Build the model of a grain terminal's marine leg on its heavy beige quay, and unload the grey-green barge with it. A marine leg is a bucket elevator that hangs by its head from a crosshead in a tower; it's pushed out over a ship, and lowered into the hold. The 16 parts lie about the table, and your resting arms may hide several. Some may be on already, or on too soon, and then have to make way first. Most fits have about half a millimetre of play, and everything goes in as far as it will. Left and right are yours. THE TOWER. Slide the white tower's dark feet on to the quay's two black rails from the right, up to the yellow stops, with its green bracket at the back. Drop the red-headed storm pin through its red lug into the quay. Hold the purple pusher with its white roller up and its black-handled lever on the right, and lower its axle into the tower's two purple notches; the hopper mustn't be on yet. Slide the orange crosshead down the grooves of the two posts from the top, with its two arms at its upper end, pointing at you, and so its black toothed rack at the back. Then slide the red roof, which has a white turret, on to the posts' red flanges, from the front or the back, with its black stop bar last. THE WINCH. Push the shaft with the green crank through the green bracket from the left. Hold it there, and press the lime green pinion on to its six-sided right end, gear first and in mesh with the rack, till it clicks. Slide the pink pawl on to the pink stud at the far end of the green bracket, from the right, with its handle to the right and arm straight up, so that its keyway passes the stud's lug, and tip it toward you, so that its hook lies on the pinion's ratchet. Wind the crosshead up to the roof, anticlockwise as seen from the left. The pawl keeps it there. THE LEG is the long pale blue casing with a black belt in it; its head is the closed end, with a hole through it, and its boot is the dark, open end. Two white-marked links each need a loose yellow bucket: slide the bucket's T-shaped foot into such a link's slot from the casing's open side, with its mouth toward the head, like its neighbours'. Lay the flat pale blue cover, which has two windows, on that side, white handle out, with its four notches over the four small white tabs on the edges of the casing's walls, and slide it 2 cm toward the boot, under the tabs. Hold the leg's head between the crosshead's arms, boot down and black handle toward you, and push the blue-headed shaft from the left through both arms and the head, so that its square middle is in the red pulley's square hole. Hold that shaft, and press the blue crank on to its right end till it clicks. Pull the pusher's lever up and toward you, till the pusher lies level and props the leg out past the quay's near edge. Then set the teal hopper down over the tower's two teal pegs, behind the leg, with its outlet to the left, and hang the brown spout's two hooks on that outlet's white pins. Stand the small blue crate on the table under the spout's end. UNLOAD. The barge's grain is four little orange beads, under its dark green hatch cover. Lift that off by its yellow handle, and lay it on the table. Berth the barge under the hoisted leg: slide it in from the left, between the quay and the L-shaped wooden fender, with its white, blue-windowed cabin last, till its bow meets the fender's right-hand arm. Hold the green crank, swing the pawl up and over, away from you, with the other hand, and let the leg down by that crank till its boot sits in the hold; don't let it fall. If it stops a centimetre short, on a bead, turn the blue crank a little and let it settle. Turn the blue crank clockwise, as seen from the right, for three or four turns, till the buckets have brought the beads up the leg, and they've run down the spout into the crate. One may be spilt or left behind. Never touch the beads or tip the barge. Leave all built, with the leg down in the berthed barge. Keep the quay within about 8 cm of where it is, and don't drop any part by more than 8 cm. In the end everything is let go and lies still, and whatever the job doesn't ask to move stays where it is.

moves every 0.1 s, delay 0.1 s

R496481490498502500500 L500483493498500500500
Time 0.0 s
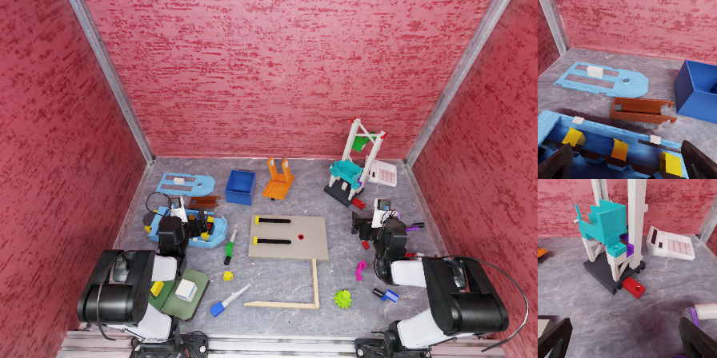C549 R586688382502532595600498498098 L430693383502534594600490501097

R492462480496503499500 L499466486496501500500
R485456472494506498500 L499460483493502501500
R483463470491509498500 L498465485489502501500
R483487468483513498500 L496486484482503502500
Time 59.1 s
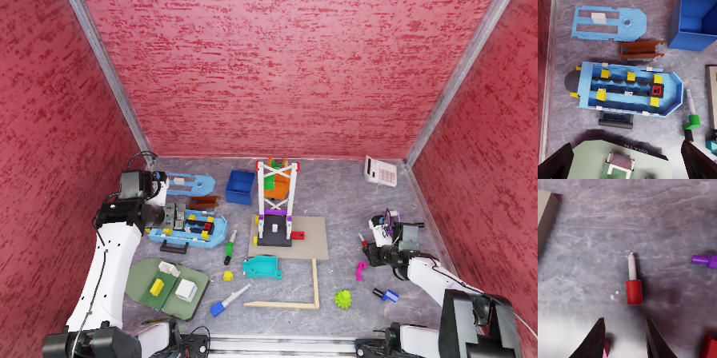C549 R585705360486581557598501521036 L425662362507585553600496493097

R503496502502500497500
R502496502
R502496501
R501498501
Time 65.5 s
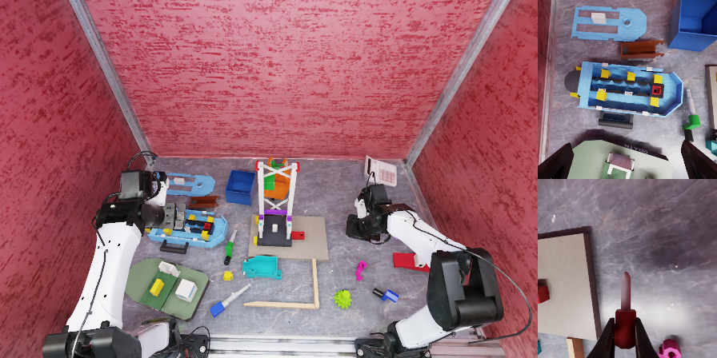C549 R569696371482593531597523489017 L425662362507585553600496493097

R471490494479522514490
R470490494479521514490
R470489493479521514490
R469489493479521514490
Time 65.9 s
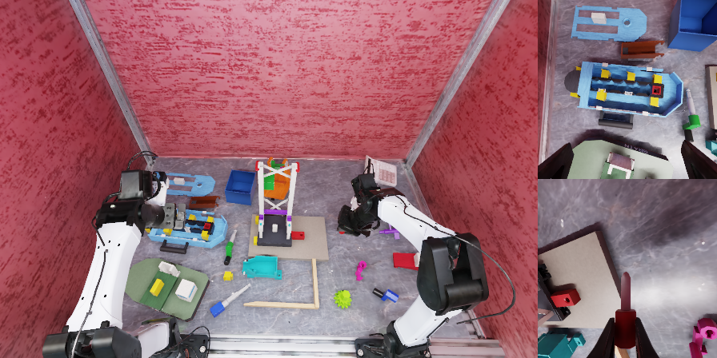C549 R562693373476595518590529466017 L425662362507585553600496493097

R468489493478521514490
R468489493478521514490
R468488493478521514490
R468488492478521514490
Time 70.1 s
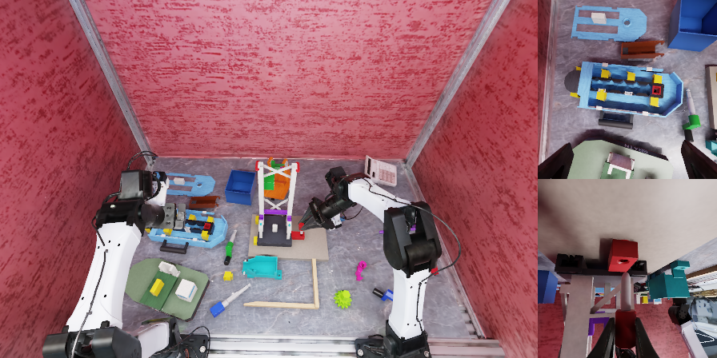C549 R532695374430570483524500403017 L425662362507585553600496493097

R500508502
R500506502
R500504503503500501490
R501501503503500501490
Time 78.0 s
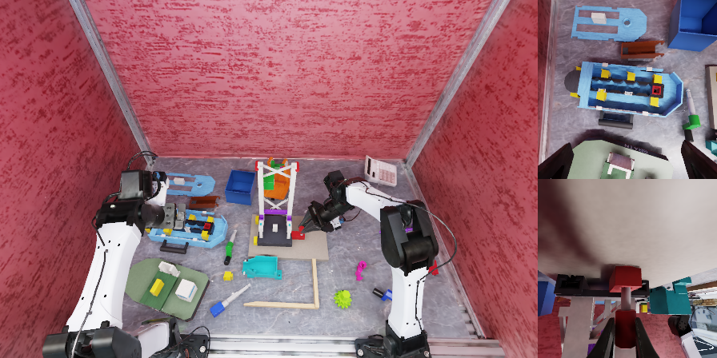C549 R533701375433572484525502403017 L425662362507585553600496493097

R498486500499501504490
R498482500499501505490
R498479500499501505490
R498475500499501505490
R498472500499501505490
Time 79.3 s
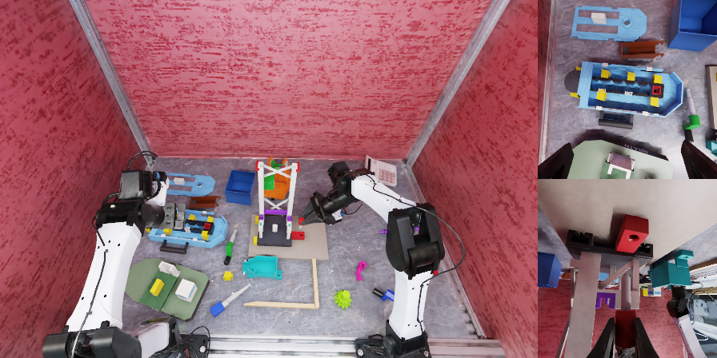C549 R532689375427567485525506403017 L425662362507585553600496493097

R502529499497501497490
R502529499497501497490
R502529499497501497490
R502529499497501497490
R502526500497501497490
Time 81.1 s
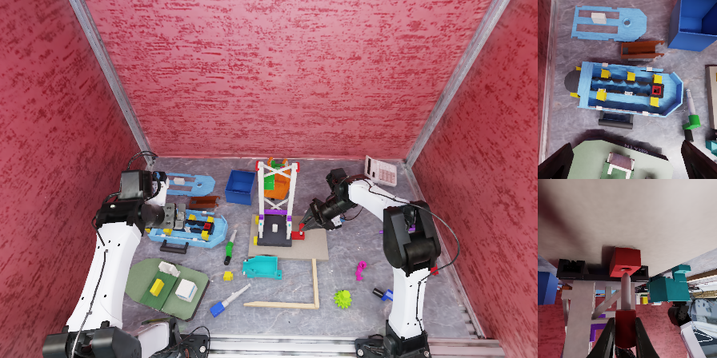C549 R533697375429569483524502403017 L425662362507585553600496493097

R500496501
R500499501
R499502501
R499502501
hold
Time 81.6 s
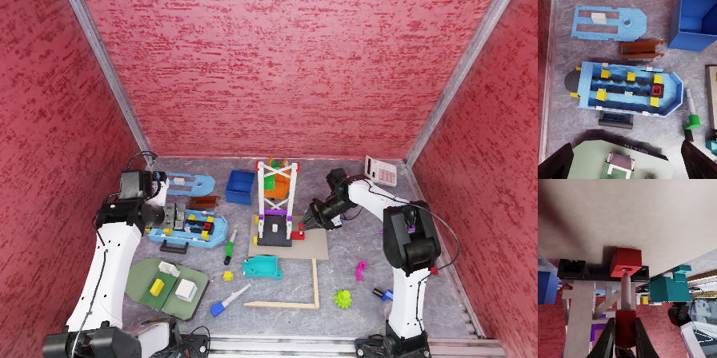C549 R533697375429569484524502403017 L425662362507585553600496493097

hold
hold
hold
hold
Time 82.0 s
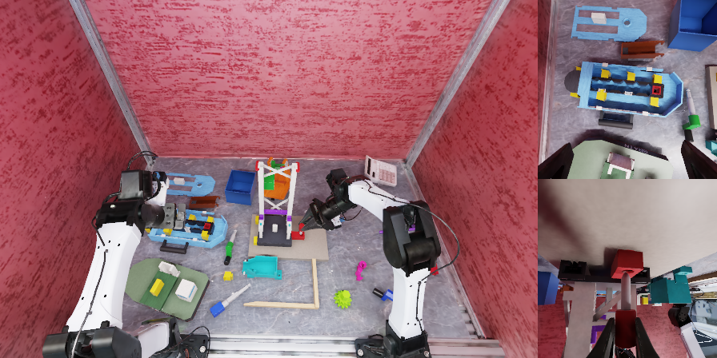C549 R533698375429569484524503403017 L425662362507585553600496493097

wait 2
R500500500
R500501500499500501490
R500502500
R499503499
R499506499
R499508499
R499510500
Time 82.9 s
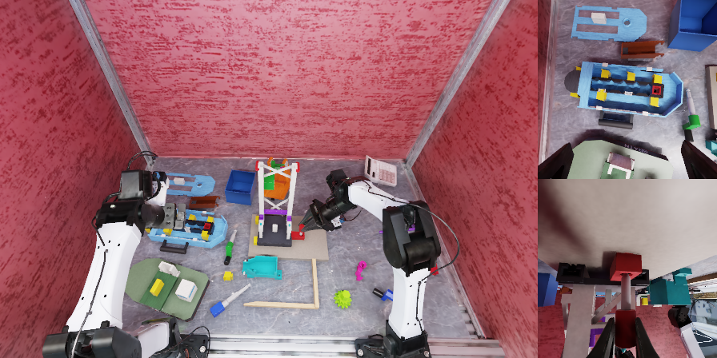C549 R533698375429569484524503403017 L425662362507585553600496493097

R498511500
R498511501
R498512501
R498513500
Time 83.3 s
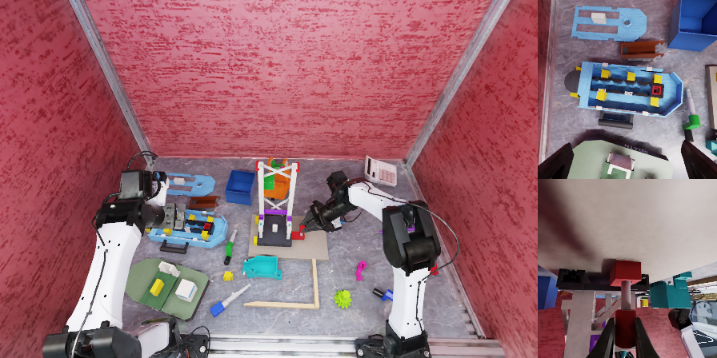C549 R534700375429569484524503403017 L425662362507585553600496493097

R498510500
R497509500
R497510500
R497510500
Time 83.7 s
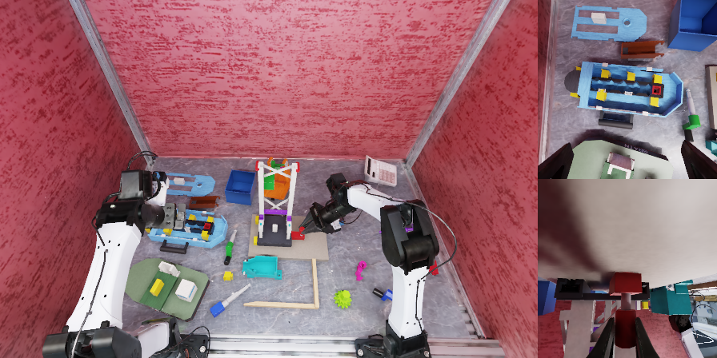C549 R534703375429569485524503403017 L425662362507585553600496493097

R497508500
R497505500
R497503500
R497502500
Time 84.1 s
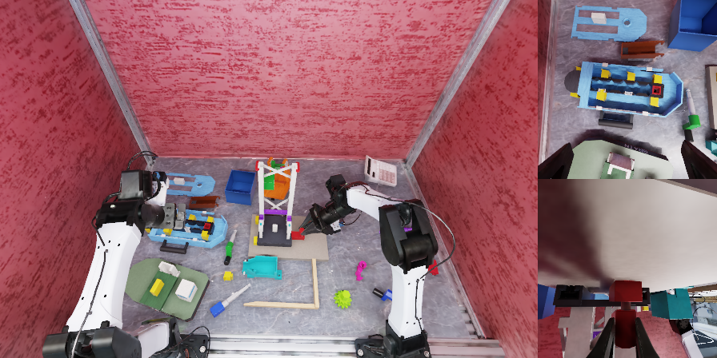C549 R534705375429569484524502403017 L425662362507585553600496493097

R497502500
R497501500
R497500500
R498499500
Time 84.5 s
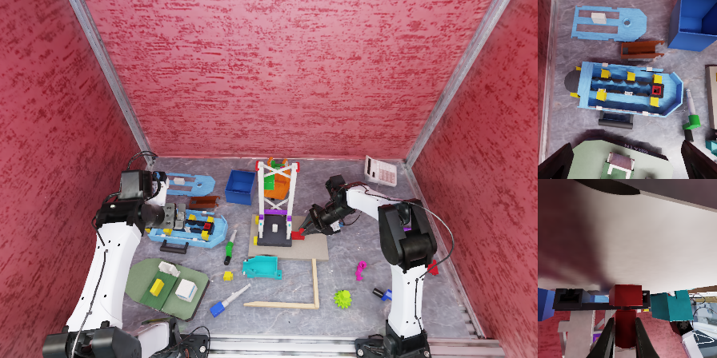C549 R534706375429569484524502403017 L425662362507585553600496493097

R498498500
R498498500
R498498500
R498498500
R498498500
R498498500
R498498500
R498498500
R500500500500500500490
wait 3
R500500500500500500514
R500500500500500500512
R500500500500500500510
hold
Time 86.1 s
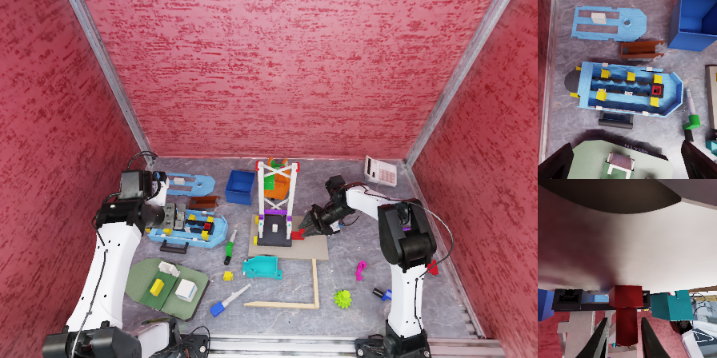C549 R533706375429568484524502403029 L425662362507585553600496493097

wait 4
R511491502
R521482504
R531477506501498497500
R539477507502496495500
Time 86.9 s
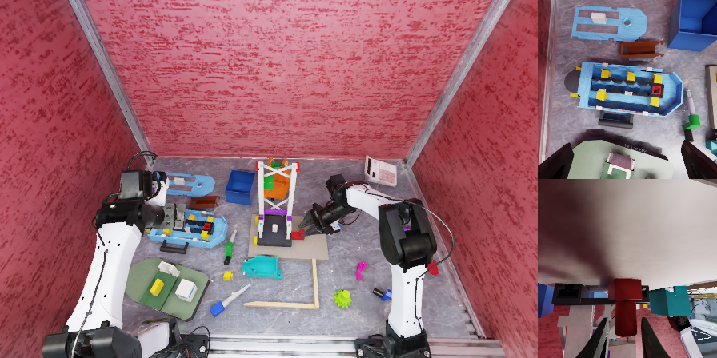C549 R534703375428567483525502403029 L425662362507585553600496493097

R544487503504490490500
R545499496505484485500
R547508492505480482500
R549510491505479480500
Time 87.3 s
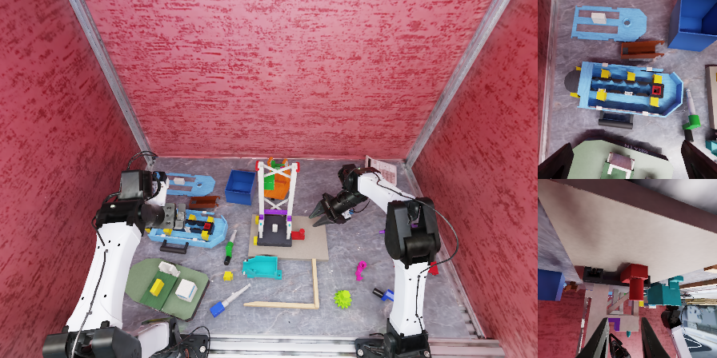C549 R543697380432571483532508406029 L425662362507585553600496493097

R551508492506478479500
R553507492507478479500
R553506493507477479535
R554506493507477478535
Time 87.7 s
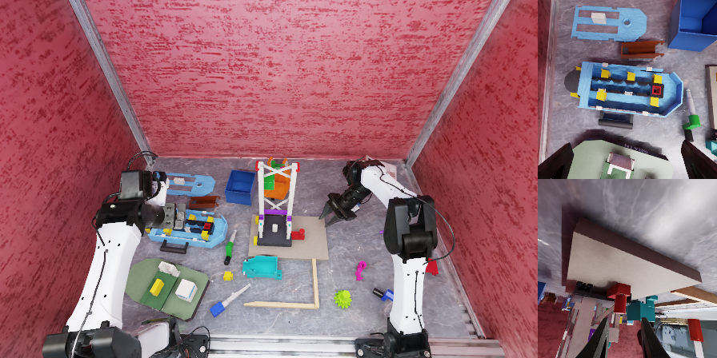C549 R553698381447582478551510414037 L425662362507585553600496493097

R555506496507477478519
R556505496507477478500
R557503499507477478500
R558502500507477478500
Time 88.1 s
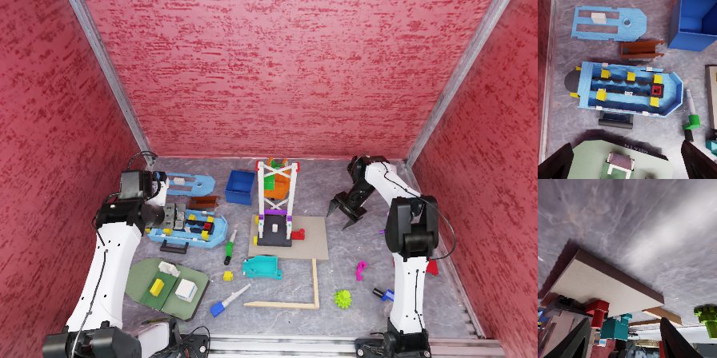C549 R563699382465591478568509428063 L425662362507585553600496493097

R559500502507477478500
R560498503507477478500
R561496505507477478500
R561494506508476478500
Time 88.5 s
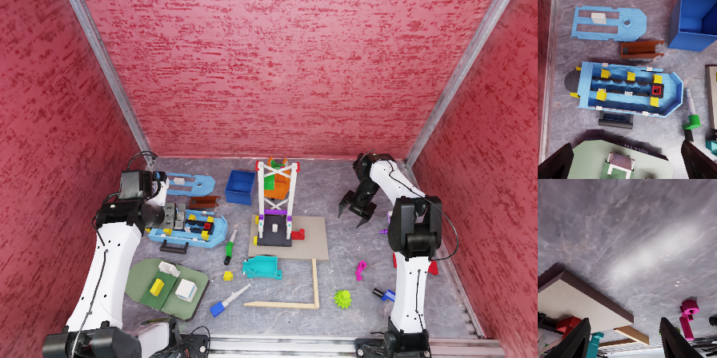C549 R574699384483597480582503443063 L425662362507585553600496493097

R561492508509476478500
R561490510510476478500
R561488510511477478500
R561484510512477477500
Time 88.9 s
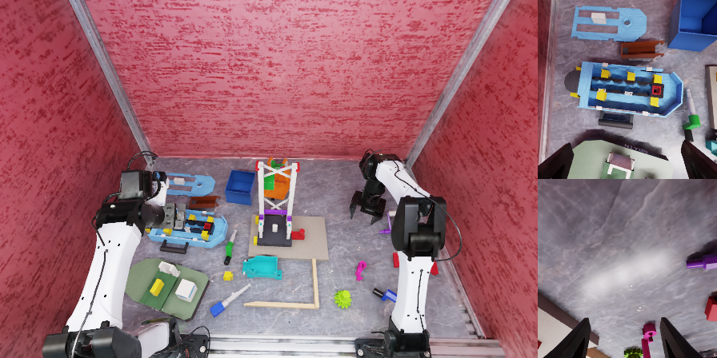C549 R585701386500599485593494462063 L425662362507585553600496493097

R548481508511483482500
R545478510511484482500
R543479510510486483500
R543481508509486483500
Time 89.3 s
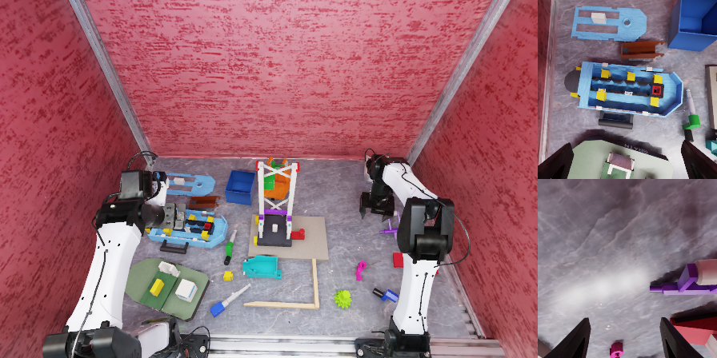C549 R594701389513599494597486478063 L425662362507585553600496493097

R537481505508491486500
R535480505507492487500
R532480504507493487500
R531480503507493487500
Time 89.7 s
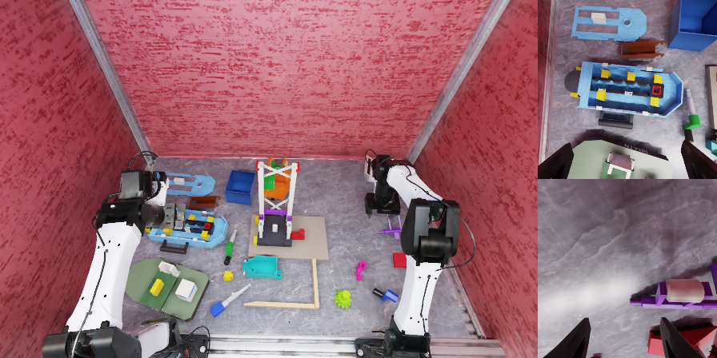C549 R600700390520598500597480488063 L425662362507585553600496493097

R530480501506494488500
R529479502507495488500
R529479503507496488500
R529479502506496488500
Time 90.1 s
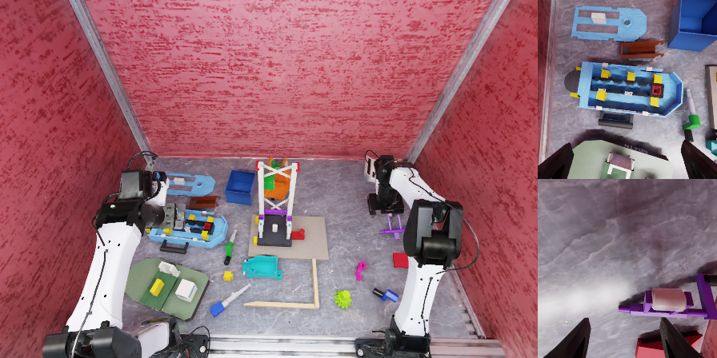C549 R603700391524597505597477494063 L425662362507585553600496493097

R527479502506497489500
R524480500505499490500
R521480498504500491500
R519480497504501492500
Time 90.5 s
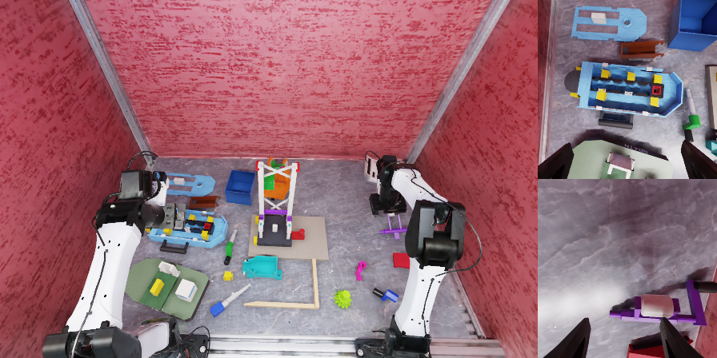C549 R605700392526596508597474497063 L425662362507585553600496493097

R519480497504501492500
R518480496504502492500
R516482498503502493500
R511488498502501495500
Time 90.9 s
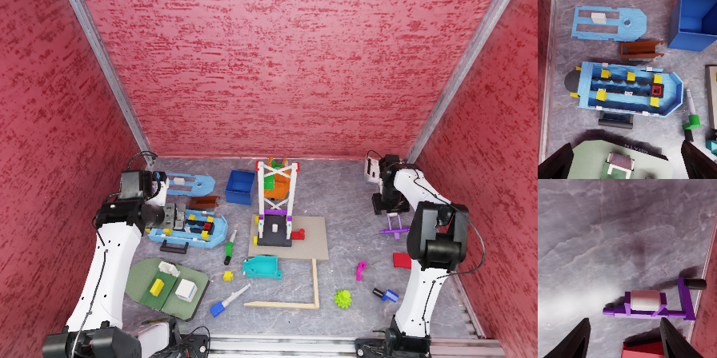C549 R607698391528595509596472497063 L425662362507585553600496493097

R506497498500500497500
R503501499
R500502499
hold
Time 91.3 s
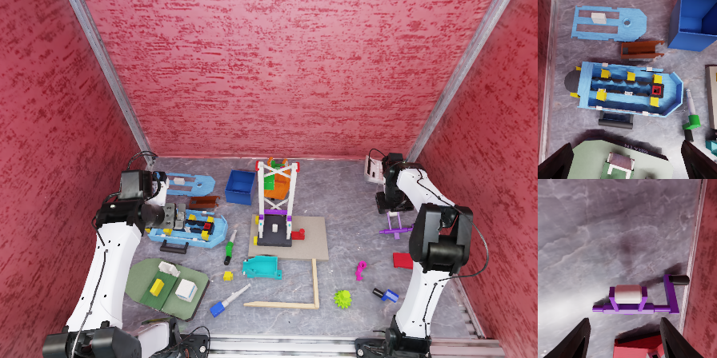C549 R610695391533594511594467496063 L425662362507585553600496493097

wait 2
R503509501
R506516503
R508519503
R507520505
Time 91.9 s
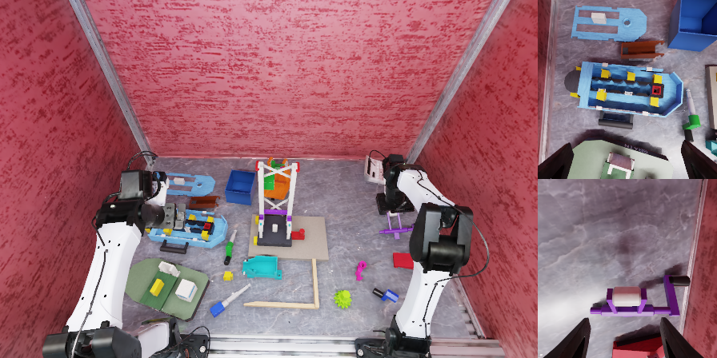C549 R611697391533594511594467496063 L425662362507585553600496493097

R504520505
R502521505
R502522503
R502524502
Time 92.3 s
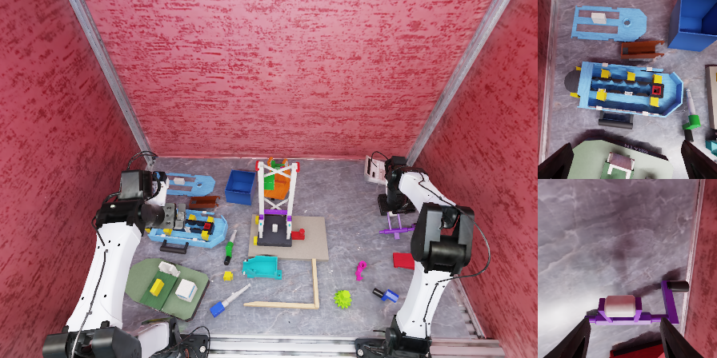C549 R613698391534593513594467495063 L425662362507585553600496493097

R502523501
R501523501497500501500
R501522502
R500520501
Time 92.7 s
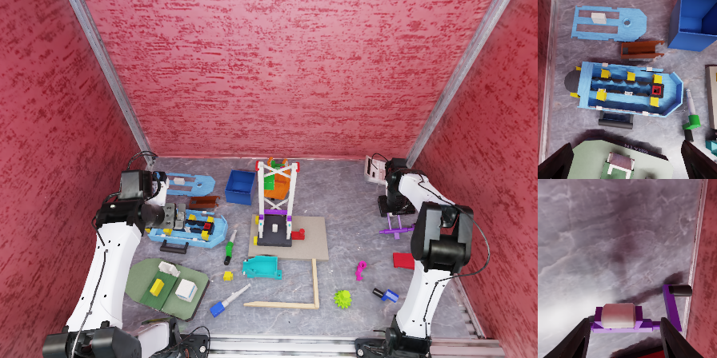C549 R614701392534593513594466495063 L425662362507585553600496493097

R500518500497500501500
R500516500497500501500
R500515499497500501500
R500515499497500501500
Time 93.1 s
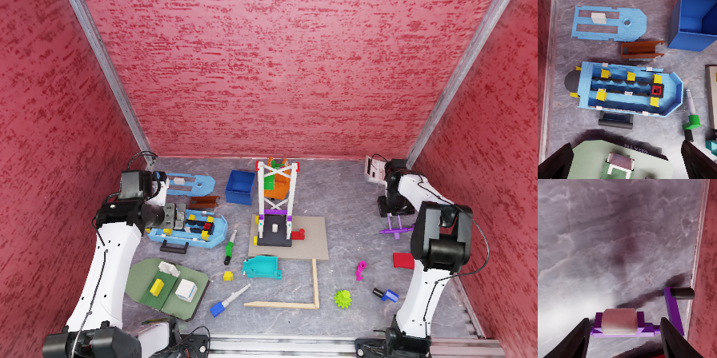C549 R614702392534593513594466495063 L425662362507585553600496493097

R499515499497500501500
R499514499497500501460
R499509499498500501460
R499503500499500501460
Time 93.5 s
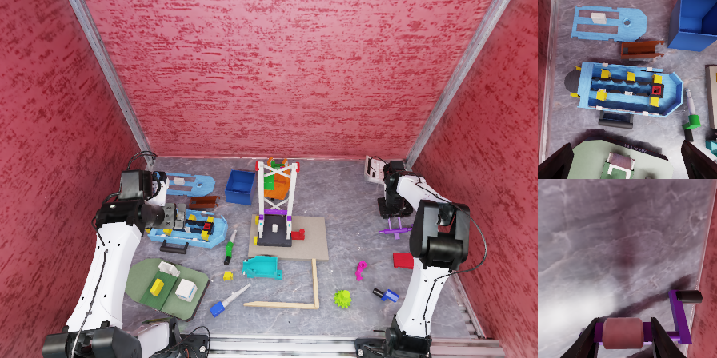C549 R614705392534593511594466495043 L425662362507585553600496493097

R499502500499500501461
R499502500499500501461
R499502500499500501461
R499502500
R499502500
R499502500
R499502500
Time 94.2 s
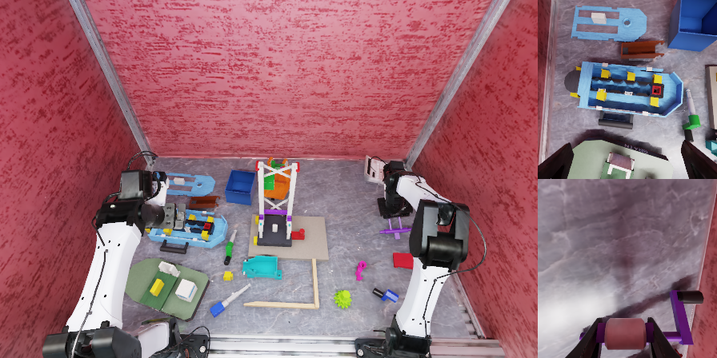C549 R614705392534593511594466496040 L425662362507585553600496493097

hold
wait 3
R500487500
R500472499
R485462496505499501490
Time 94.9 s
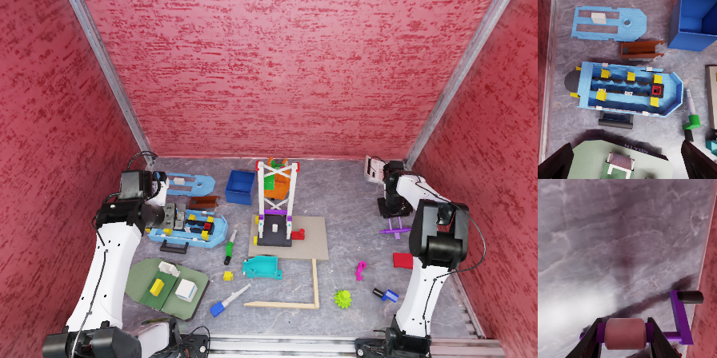C549 R614705392533594510594467496040 L425662362507585553600496493097

R470454491510497501490
R460452487514496502490
R453449488519496502490
R455451493521497502490
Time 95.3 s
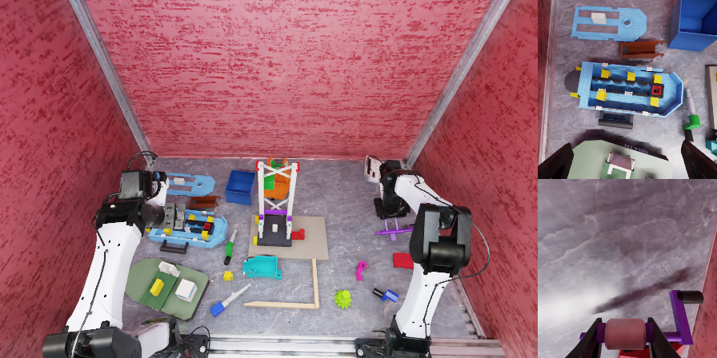C549 R606699388529595513596471499040 L425662362507585553600496493097

R470461497518500501490
R472465499518501502490
R469466497518500502490
R463462493520499503490
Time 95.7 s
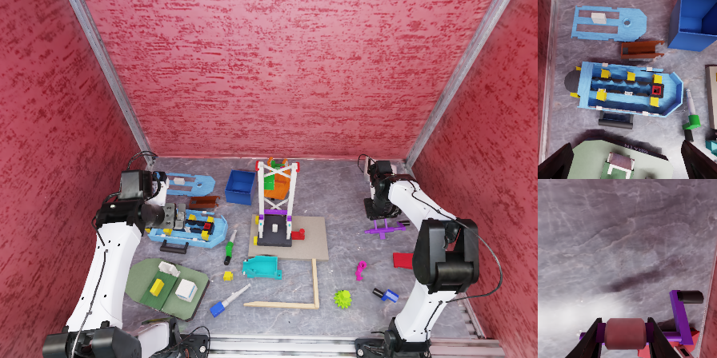C549 R595693385526594523596473500040 L425662362507585553600496493097

R469462497519499502490
R469460499520500503490
R468462499520501504490
R465462494520501504490
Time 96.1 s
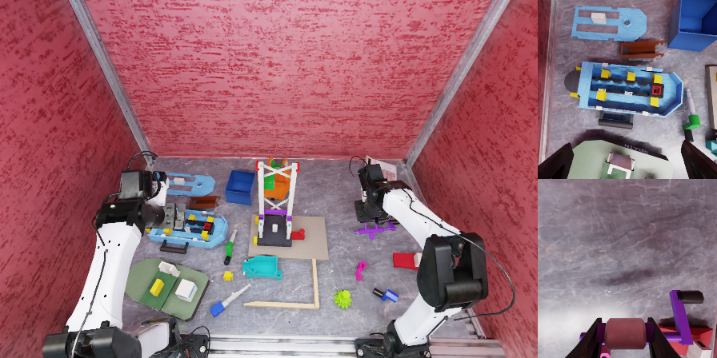C549 R583687381522591534597476501040 L425662362507585553600496493097

R471464496519501503490
R473462497520501503490
R472461497521502503490
R468460494522501503490
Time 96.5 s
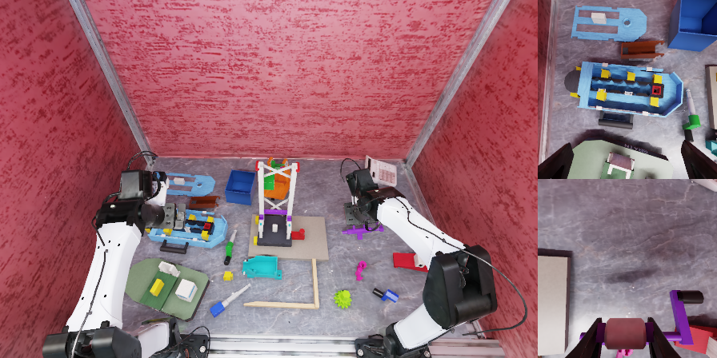C549 R572683378517588543598479503040 L425662362507585553600496493097

R474462497520501503490
R475461497520502504490
R475460497521503504490
R469459494522503504490
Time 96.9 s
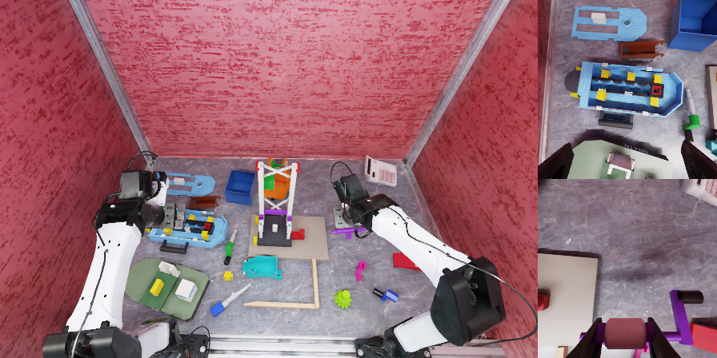C549 R561678375514584552598481505040 L425662362507585553600496493097

R474462496520502504490
R476460497521503506490
R476459497521504506490
R471456494523503507490
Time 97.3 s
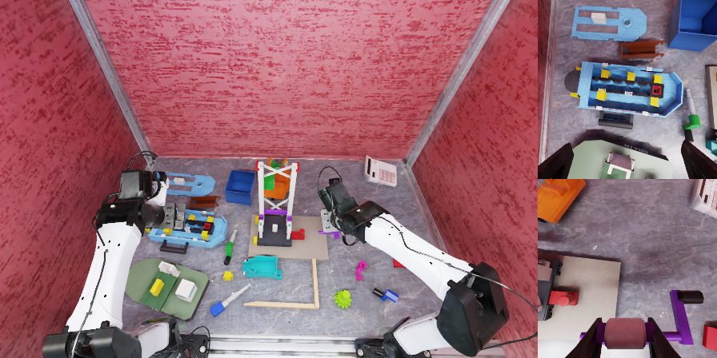C549 R551673371510579561598482507040 L425662362507585553600496493097

R475459496521503507490
R477457497522504508490
R476455497522504508490
R471452495523503509490
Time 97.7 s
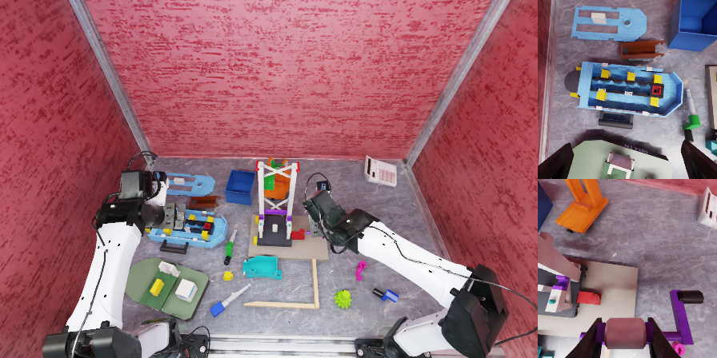C549 R540669368507572569598483508040 L425662362507585553600496493097

R476455496521503509490
R476452498521504510490
R473450498522504511490
R467446497524503511490
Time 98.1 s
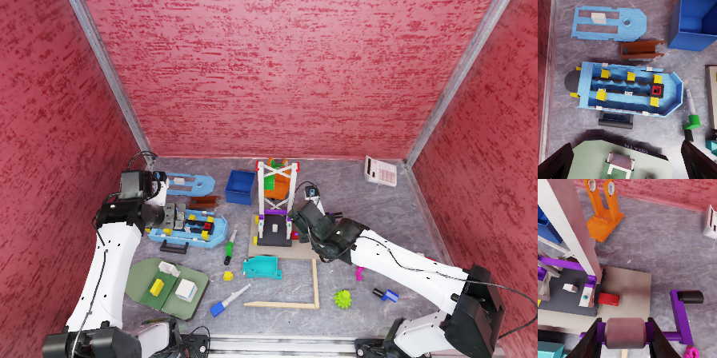C549 R531665364503565576598484511040 L425662362507585553600496493097

R472452499521503511490
R472455501521504511490
R470456501522504512490
R468455500522504512490
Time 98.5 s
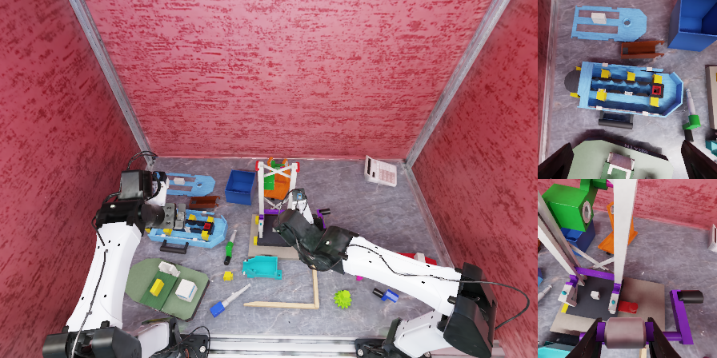C549 R520660361498556583598485512040 L425662362507585553600496493097

R469468506522505513490
R476480517523509514490
R484485520521510513490
R489496522519511511490
